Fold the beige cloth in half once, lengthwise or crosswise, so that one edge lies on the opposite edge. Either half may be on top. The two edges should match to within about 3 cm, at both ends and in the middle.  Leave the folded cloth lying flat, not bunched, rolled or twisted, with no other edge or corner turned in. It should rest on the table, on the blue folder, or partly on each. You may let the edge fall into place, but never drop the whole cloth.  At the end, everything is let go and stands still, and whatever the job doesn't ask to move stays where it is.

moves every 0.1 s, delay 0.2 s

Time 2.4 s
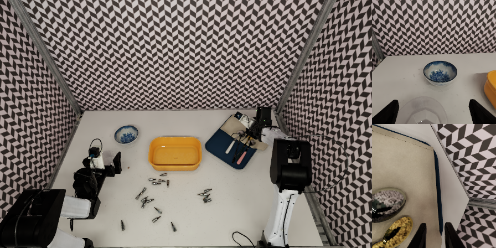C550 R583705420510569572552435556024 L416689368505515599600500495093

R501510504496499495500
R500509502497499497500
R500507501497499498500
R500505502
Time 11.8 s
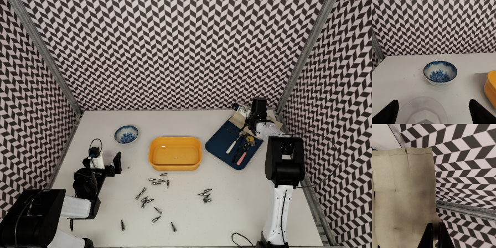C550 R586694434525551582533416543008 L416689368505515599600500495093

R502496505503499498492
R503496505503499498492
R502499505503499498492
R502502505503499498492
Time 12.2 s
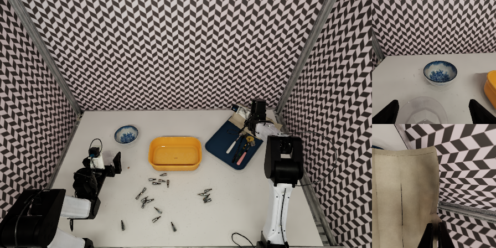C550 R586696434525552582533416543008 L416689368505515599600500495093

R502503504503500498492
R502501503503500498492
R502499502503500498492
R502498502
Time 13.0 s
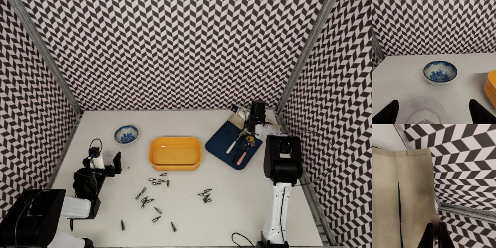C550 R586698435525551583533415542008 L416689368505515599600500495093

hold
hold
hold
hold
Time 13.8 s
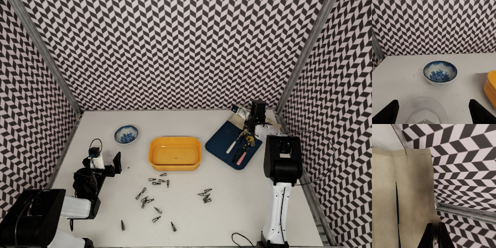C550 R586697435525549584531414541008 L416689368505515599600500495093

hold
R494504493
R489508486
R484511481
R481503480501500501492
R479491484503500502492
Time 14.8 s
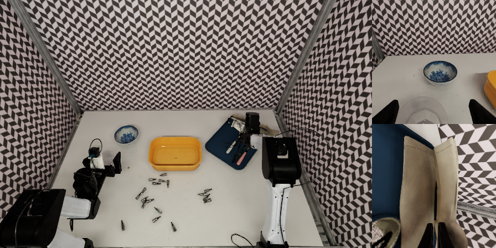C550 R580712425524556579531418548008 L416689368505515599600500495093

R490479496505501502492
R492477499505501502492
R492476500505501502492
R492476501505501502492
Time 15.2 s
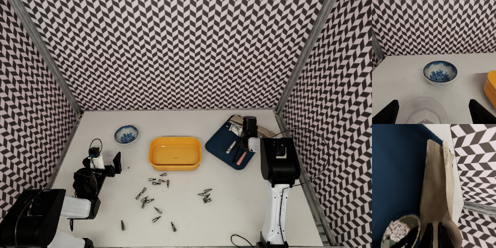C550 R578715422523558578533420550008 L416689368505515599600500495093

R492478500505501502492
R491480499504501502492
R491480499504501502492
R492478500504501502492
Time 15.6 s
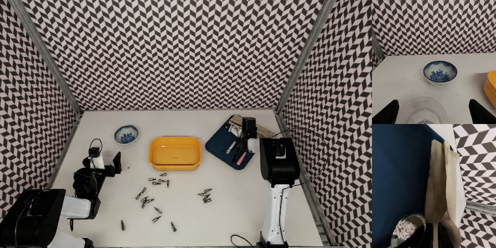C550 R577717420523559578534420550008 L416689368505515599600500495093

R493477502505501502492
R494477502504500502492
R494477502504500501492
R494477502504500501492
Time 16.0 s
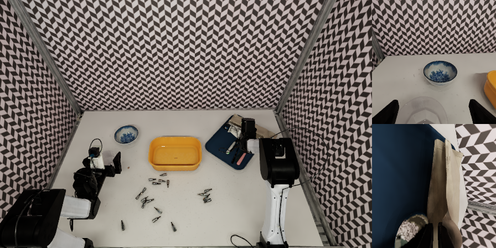C550 R577717420523559577535421550008 L416689368505515599600500495093

R494476502504500501492
R495479502504500501492
R497487501
R499498499
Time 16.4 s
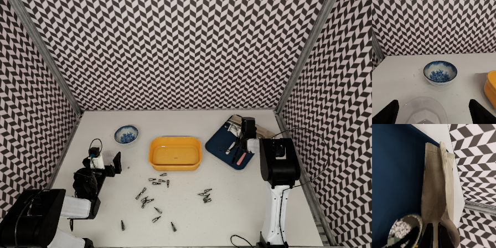C550 R576713420522557579535420548008 L416689368505515599600500495093

R501504498
R501505498
R501505498
R501505499
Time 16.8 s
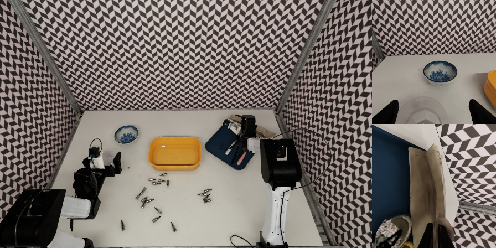C550 R575710421522555580536419546008 L416689368505515599600500495093

R501504499
R501504499
R501503500
R501503500
R500503500
R498503497
R496503495
R495502494
R494498495
R493493496
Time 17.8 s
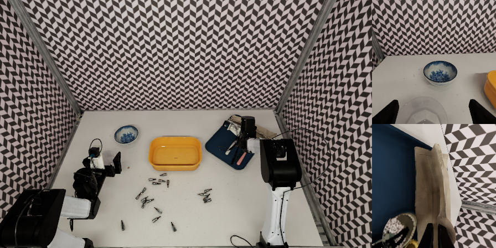C550 R575713419523557579536420548007 L416689368505515599600500495093

R494491497
R495487499504500500493
R497483503505500500493
R498483504505500500493
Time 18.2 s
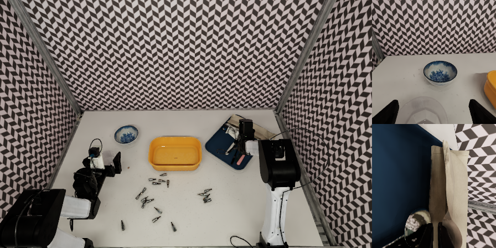C550 R573715416523559577536421550007 L416689368505515599600500495093

R499483505505500501493
R499484505505500501493
R498484505505500501493
R499485504504500500493
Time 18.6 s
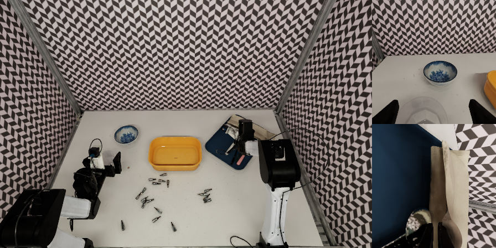C550 R573715416523559577536421550007 L416689368505515599600500495093

R499489503503500500493
R499494502
R499499501
hold
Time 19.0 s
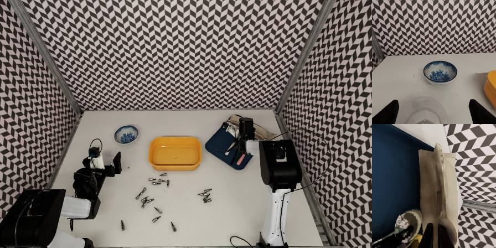C550 R573711417523557579536420547007 L416689368505515599600500495093

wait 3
R500503501
R501505502
R502506503
R502508503
R502509503
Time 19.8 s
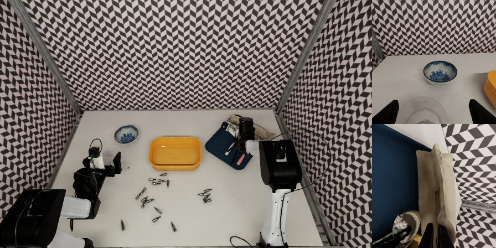C550 R573711417523556580536419547007 L416689368505515599600500495093

R502509502
R502510502
R502510502
R502510502
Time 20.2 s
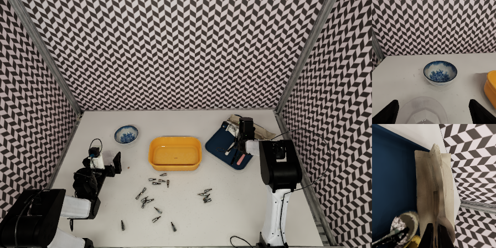C550 R573710418523555580536419546007 L416689368505515599600500495093

R502510502
R502510501
R502509501
R501506501
R500502501
hold
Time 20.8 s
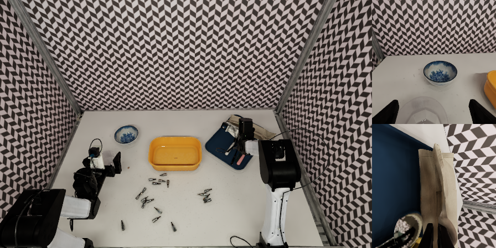C550 R573713418523556579536419547007 L416689368505515599600500495093

hold
hold
R501500502
R503500504
R503501504500499500514
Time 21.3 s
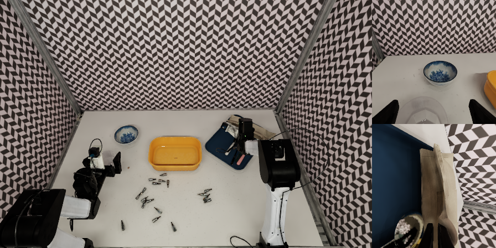C550 R573713418523556579536419547007 L416689368505515599600500495093

R503503501500499500511
R502504499499499500508
R500503499
R500503499
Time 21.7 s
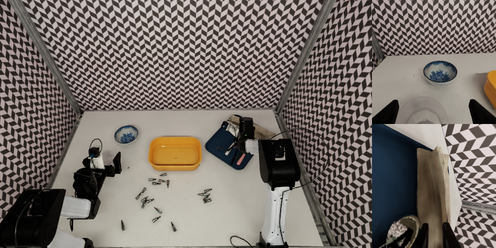C550 R573712419523556580536419546018 L416689368505515599600500495093

R500503499
R497498493
R493493487
R489485480499500500540
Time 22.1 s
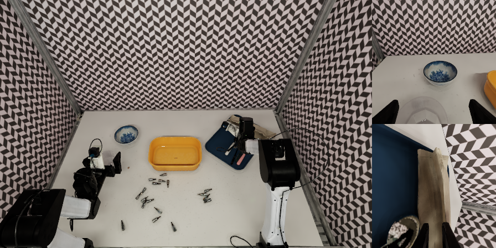C550 R573712419522556580536419546018 L416689368505515599600500495093

R488475475500501500540
R483464470496500504540
R482466466491500507535
R485457463485501511527
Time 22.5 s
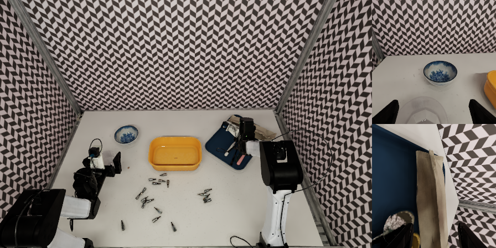C550 R571707415522555581535419546065 L416689368505515599600500495093

R486450460481502515510
R488463469484501513500
R491480476488501509500
R495502478490501505500
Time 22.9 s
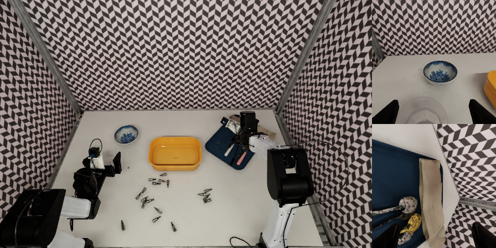C550 R568694409517564575542426553092 L416689368505515599600500495093

R497511480490501503500
R498505486494501502500
R498501489496501501500
R499498492
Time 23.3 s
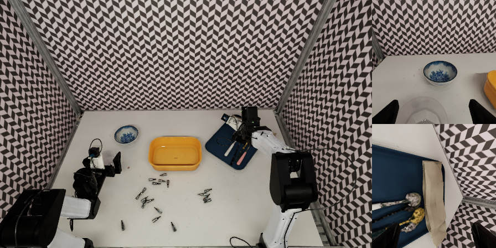C550 R566692405514571569545433559092 L416689368505515599600500495093

R499496495
R499494498
R499494499
R499497499
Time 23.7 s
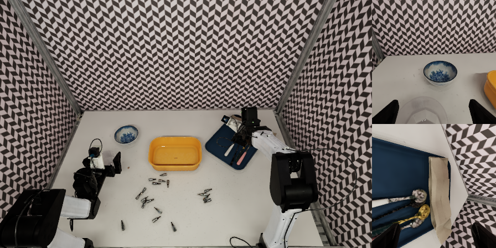C550 R566693403514573567546435560092 L416689368505515599600500495093

R499500499
hold
hold
hold
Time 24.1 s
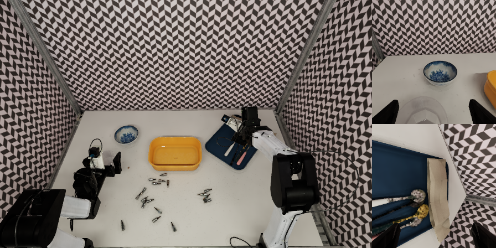C550 R566692403514572568546435560092 L416689368505515599600500495093

hold
hold
hold
hold
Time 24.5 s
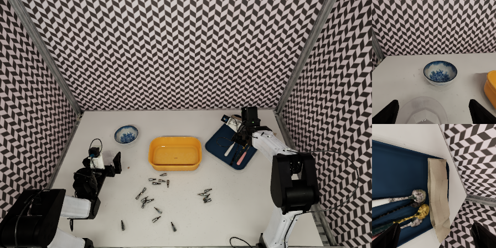C550 R566692403514572568546435560092 L416689368505515599600500495093

hold
hold
hold
hold
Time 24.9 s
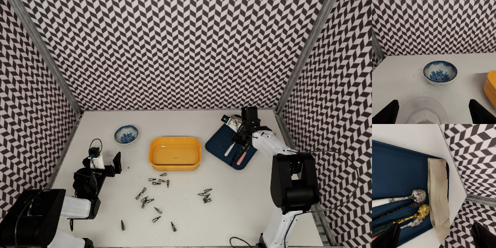C550 R566692403514572568546435560092 L416689368505515599600500495093

hold
hold
hold
hold
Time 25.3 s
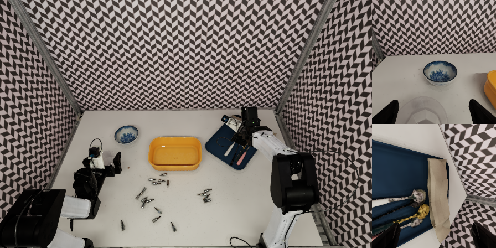C550 R566692403514572568546435560092 L416689368505515599600500495093

done
